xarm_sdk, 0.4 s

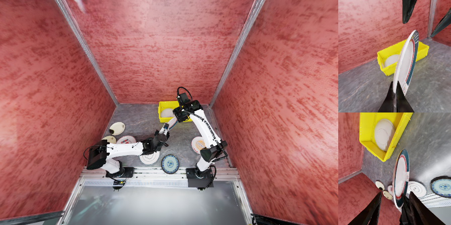R 325 -120 314, 35 31 -88, -72 -51 -47, 48. L 274 -34 242, 94 -23 -23, -29 -92 -27, 5. Camera -129 -65 924, 63 0 -78, 1 -100 1
right.set_servo_cartesian([325.4, -119.7, 313.5, -152.0, 2.8, -53.6])
right.set_gripper_position(447)
left.set_servo_cartesian([274.2, -34.0, 242.3, -131.2, -69.3, -64.6])
left.set_gripper_position(51)

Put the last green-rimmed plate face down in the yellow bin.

right.set_servo_cartesian([334.6, -111.9, 299.8, -150.3, 2.8, -54.2])
right.set_gripper_position(404)
left.set_gripper_position(0)
